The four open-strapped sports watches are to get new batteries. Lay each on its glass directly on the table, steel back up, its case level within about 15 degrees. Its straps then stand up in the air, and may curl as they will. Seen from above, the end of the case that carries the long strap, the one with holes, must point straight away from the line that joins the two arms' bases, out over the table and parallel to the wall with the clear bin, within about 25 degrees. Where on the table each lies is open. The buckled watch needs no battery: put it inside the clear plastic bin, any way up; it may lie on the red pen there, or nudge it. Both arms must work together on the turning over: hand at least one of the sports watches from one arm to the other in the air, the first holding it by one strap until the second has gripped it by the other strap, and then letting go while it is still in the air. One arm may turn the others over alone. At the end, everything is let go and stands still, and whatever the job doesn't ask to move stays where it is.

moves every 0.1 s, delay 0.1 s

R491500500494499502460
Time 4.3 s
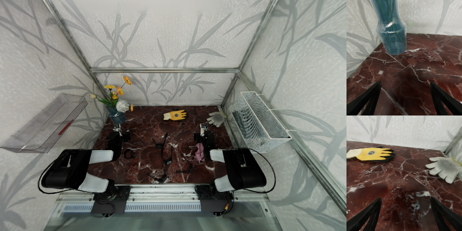C550 R551680362492543590599491513093 L397683361475540588597504526092

R481499499489499503460
R471496502484499506464
R464492504482499508484
R462496503479500508491
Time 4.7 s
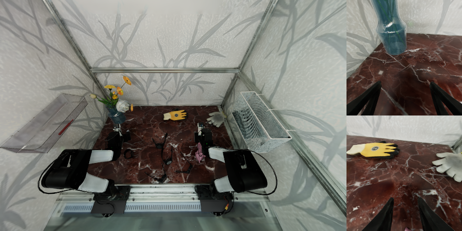C550 R543679363487554583598496518038 L397683361475540588597504526092

R461503498475501508500
R473509494479502505500
R473514491477503504500
R470514489475503503500
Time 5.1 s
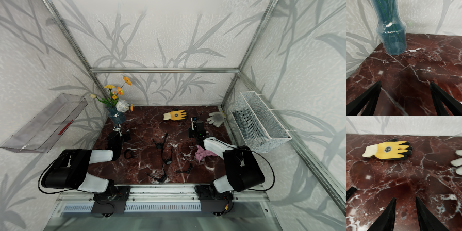C550 R532678364482567572598506519037 L397683361475540588597504526092

R470508493479502502500
R467504493480502502500
R467506489478503501500
R471506489480503500500
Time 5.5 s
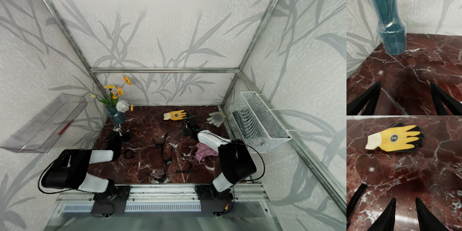C550 R520679364480579558598512518037 L397683361475540588597504526092

R468506487479504499500
R467506483477505498500
R471505485479505498500
R469505481479505497500
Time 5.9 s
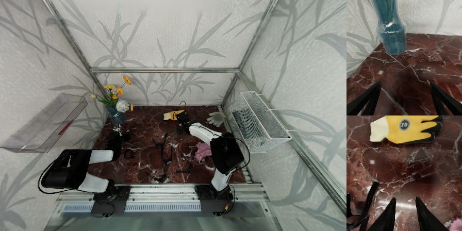C550 R507679364480587545598515515037 L397683361475540588597504526092

R470505476478506496500
R471504478480506496500
R469504474481506495500
R471504471480507493500
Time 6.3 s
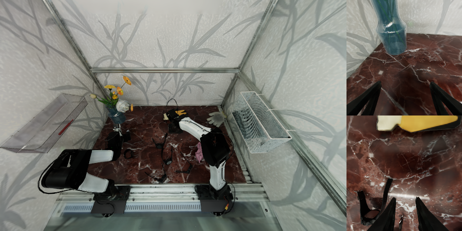C550 R496679360483594531598515509037 L397683361475540588597504526092

R476503475482507493500
R479503475484508493500
R486503475485508492500
R489502478487507493500
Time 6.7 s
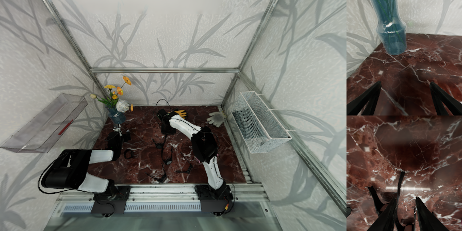C550 R486679356488597520599512503037 L397683361475540588597504526092

R491502481488506493500
R494503482489505493500
R496502484491505494500
R498503485492504494500
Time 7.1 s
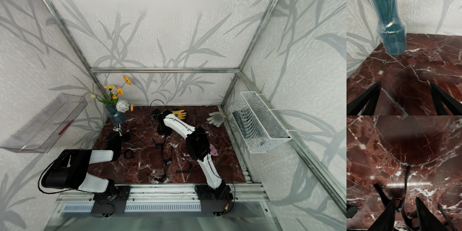C550 R481678354492599514600509498037 L397683361475540588597504526092

R498502485492504495500
R497502487493503495500
R497503488493503495500
R498503488493503495500
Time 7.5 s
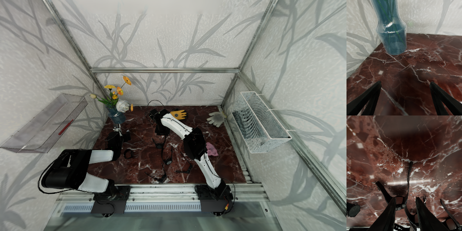C550 R478678352494599511600507496037 L397683361475540588597504526092

R500504489494502495500
R503504490495502496500
R505504490495501496500
R505503492496501497500
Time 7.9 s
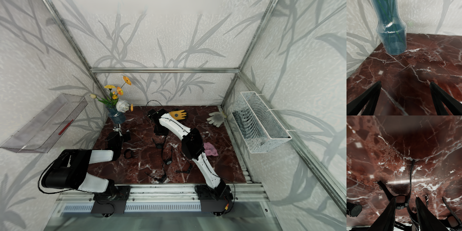C550 R477678352495599509600506494037 L397683361475540588597504526092

R504503493496501497500
R504503493497501497500
R503503495497500497500
R502503496
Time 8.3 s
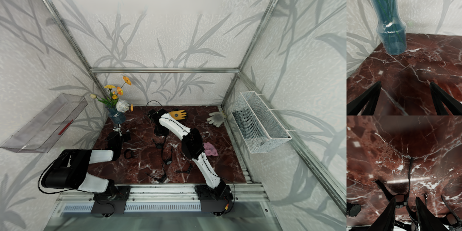C550 R478678350496600507600504493037 L397683361475540588597504526092

R500502498
hold
hold
hold
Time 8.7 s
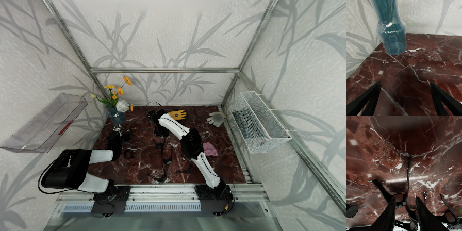C550 R478679350498600505600503494037 L397683361475540588597504526092

hold
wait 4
R502512500
R503522499499499500500
R504523498
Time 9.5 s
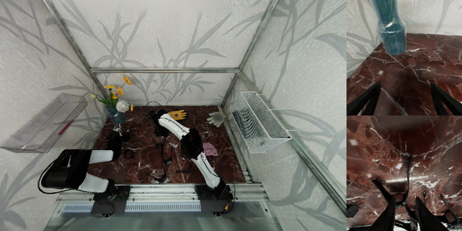C550 R479681349499600504600502494037 L397683361475540588597504526092

R502518502500499501500
R500513504501499502500
R501513503
R502513502500499500500
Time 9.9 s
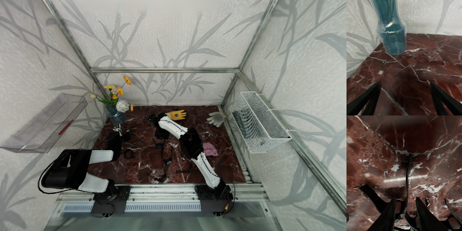C550 R479688348500600503600500494037 L397683361475540588597504526092

R502512501
R502511501
R503512500
R504512501499499499500
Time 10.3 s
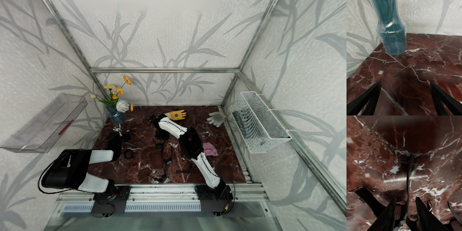C550 R479690348500600502600500494037 L397683361475540588597504526092

R504512501
R504512500
R504511500
R504509500
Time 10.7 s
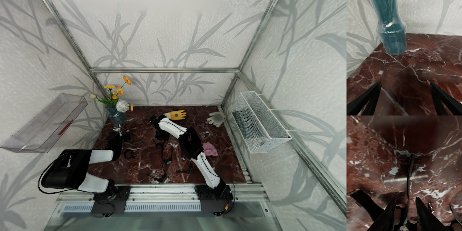C550 R479692348500600502600500494037 L397683361475540588597504526092

R504508500
R504507499
R504507499
R504507499
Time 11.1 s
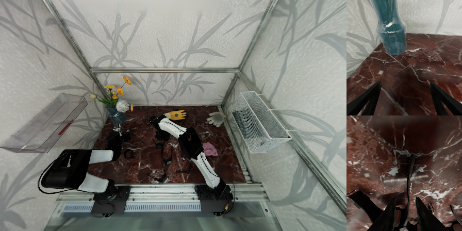C550 R479692348500600502600500494037 L397683361475540588597504526092

R503505500
R502502501
R502501502
R502501501
